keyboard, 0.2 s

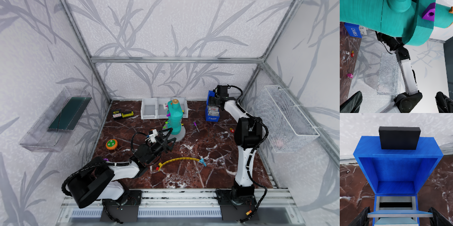R 347 748 722, 9 71 69, 99 -2 -11, 71. L 20 657 383, 73 -10 68, -22 -97 9, 88. Camera 887, 1 77 63, 100 -1 0

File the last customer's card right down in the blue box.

R> r5 x5 L> x1
